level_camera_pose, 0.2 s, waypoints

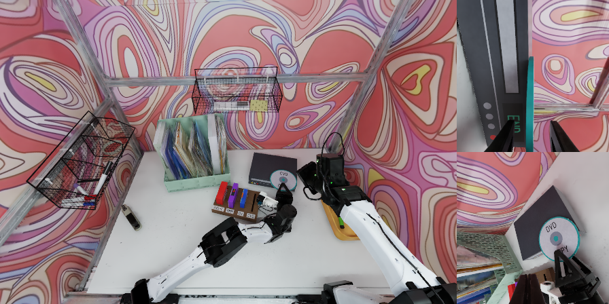R 260 592 470, -10 58 81, 56 71 -43, 0. L 224 772 518, 15 0 99, 1 -100 0, 36. Camera 843, -2 71 70, 100 3 0
R565648368490558581556571457000 L556693380515500599501400500036

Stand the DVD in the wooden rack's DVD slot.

L556693379515500599501400500036
